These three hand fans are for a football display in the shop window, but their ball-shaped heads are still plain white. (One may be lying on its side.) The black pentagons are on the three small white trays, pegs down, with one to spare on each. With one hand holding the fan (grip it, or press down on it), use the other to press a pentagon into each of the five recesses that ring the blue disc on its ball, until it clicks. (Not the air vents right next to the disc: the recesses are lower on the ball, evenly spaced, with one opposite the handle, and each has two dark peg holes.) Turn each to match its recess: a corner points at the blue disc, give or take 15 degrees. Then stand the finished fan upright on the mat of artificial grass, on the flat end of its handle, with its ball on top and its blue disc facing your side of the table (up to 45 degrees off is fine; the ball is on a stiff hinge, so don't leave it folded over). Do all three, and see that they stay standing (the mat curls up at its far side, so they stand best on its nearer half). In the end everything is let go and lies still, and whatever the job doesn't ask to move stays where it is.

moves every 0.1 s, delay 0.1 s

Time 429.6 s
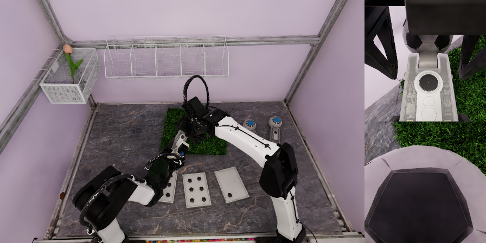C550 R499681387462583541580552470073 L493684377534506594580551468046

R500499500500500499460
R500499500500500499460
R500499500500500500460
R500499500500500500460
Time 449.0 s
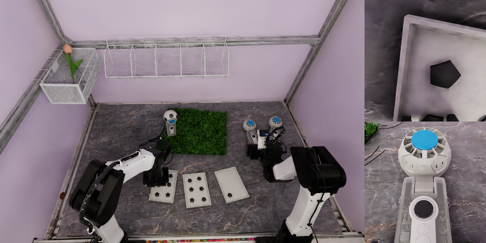C550 R587715397493545589600499508073 L471719344500600501600500508025

L499509497497498501495
L499508496497498501494
L499508496497498500500
R500500500500500500460 L499508496497498500493
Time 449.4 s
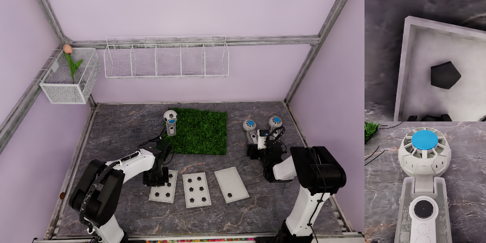C550 R587715397493545589600499508073 L471719344500600502600500508018

R500500500500500500460 L500508496497498500494
R500500500500500500460 L500508496497498500495
R500500500500499500460 L500508496497498501495
R500500500500499500460 L500508496497498501505
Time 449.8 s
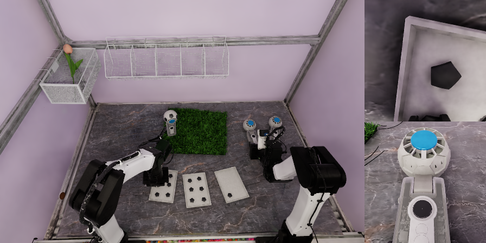C550 R588715398494545589600499507046 L471719344500600501600500508018

R500500500500500500460 L500508496497498500500
L499508496497498500500
L500508496497499500500
L500508496497499501500
L500508496497499501500
L499508496497499501500
L500508496497499501500
L500508496497499501500
L500508496497499501500
L500508496497499501500
L500508496497499501500
L500508496497499501500
L499508496497499501500
L500508496497499501500
R500489497 L500503498497499501500
R501478495 L500497500497499501500
R502467488 L500487500498499500500
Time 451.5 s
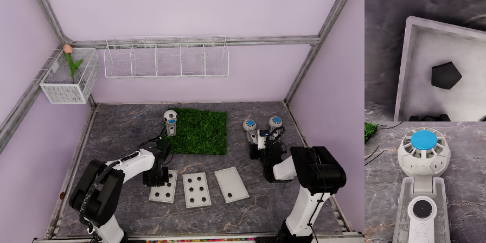C550 R588715397494545589600499507046 L471719344500600501600500509018

R504457483 L501477500
R503460482501497501490 L508464503501501496500
R501469482499494503490 L516453509504502493500
R500482482497492503490 L519450510506503492500
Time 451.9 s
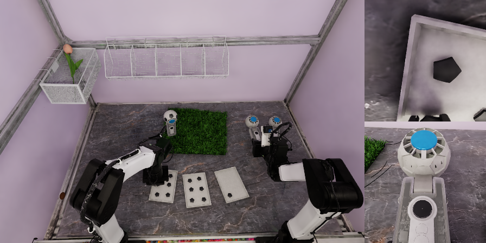C550 R588703394493544590600500508046 L471716345500600499600500509018

R496488481495488504490 L524451511506503491500
R491487482496485506490 L528454510505503491500
R488485484497483507490 L532456510505504491500
R484483485498481507490 L534458512505504490500
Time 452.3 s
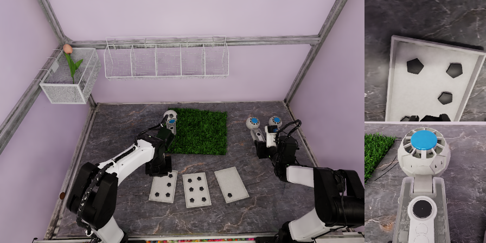C550 R589701389482549585598507517046 L478702351508599507599492506018

R481480487499480508490 L535461513505503490500
R479477489500480508490 L535465514504503491500
R478475490501480508490 L537468515504503491500
R478476489501480508490 L538469515504503491500
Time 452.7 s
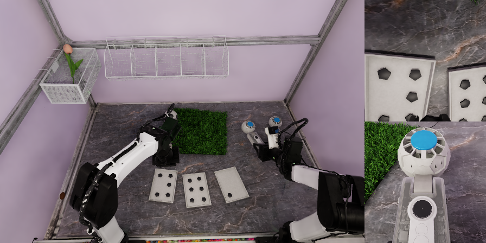C550 R585700385465552578594516531047 L488693357516598514599483502018

R478478488501480508490 L538469515504503491500
R478480488501480509490 L539469516505503491500
R478481487501480509490 L540470517505503490500
R478482487501480509490 L540471517505503490500
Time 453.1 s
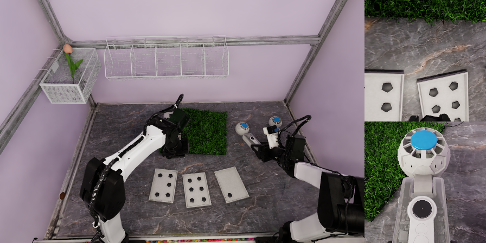C550 R581699383451551571587524543047 L497687363522596518597478499018

R478485487500480509490 L541472518505503490500
R477488486499479510490 L542472518506503490500
R478491485498479510490 L542473517506503490500
R477494484497479510490 L543474517506504490500
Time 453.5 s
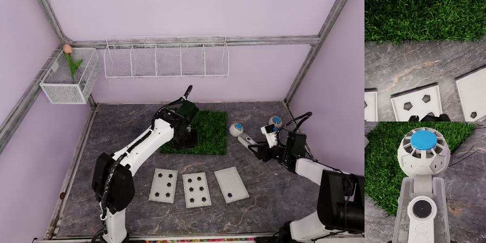C550 R576696381437549561577530556047 L508681370529593522596471496018

R477495483497479511490 L544475519506504489500
R477496483497479511490 L545476520506504489500
R482494485499484510490 L546480520506504489500
R487491488500489508490 L546482520506504489500
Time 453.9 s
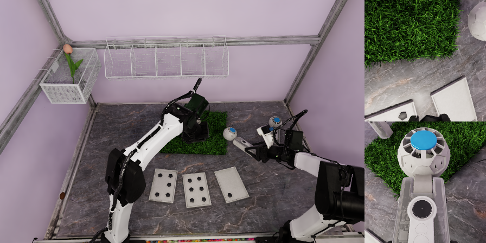C550 R571699378425547547565538566047 L521677378537589527593464491018

R491488490501493506490 L544484518506504489500
R492488492501494505490 L535485513506503490500
R493488494501495505490 L529490509505503491500
R494488495502495505490 L526493508505503492500
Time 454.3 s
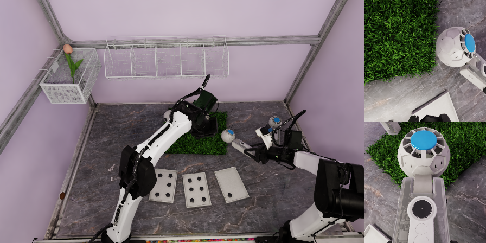C550 R570699377423546544562540567047 L529678383542586528591460488018

R495489496502496505490 L526494509505503492500
R496491496501497503490 L525495508505503492500
R497494497 L524492507505502492500
R499496499 L522489506505502492500
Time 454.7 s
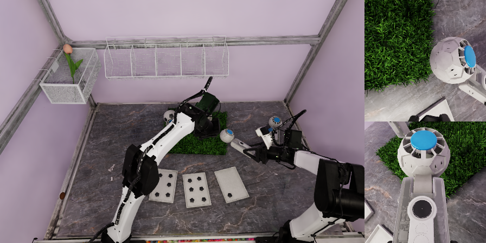C550 R568697376420543542558542570047 L533681385544585529590458487018

R500497500 L521491505505502493500
R500497500 L520494504504503494500
R500497501 L519495504504503494500
R501498501 L518495503503503495500
